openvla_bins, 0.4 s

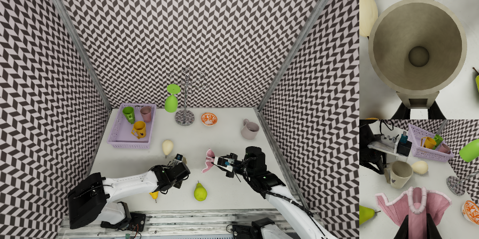R 166 195 727, -78 -8 62, 27 -94 21, 18. L -22 294 809, 16 21 96, 93 29 -22, 23. Camera 879, 1 -63 -77

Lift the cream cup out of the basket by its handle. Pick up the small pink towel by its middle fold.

128 128 128 127 128 129 0 128 128 128 127 127 128 116
